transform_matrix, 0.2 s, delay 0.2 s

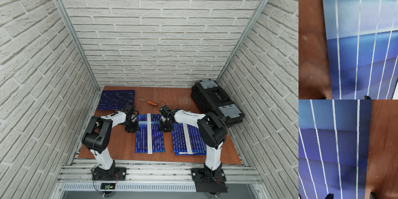R 283 -36 19, -3 30 -95, 2 -95 -30, 39. L 280 159 21, -1 -37 -93, 4 -93 37, 40. Camera -122 63 878, 64 0 -77, 1 -100 0
right matrix: 0.999 0.022 -0.034 0.283 0.031 -0.955 0.295 -0.036 -0.026 -0.296 -0.955 0.019; gripper: 0.039
left matrix: 0.999 0.040 -0.010 0.280 0.033 -0.929 -0.369 0.159 -0.024 0.369 -0.929 0.021; gripper: 0.040

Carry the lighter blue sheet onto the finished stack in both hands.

right matrix: 0.999 0.022 -0.030 0.285 0.030 -0.954 0.299 -0.034 -0.022 -0.299 -0.954 0.016; gripper: 0.040
left matrix: 0.999 0.039 -0.008 0.279 0.033 -0.929 -0.369 0.156 -0.022 0.369 -0.929 0.016
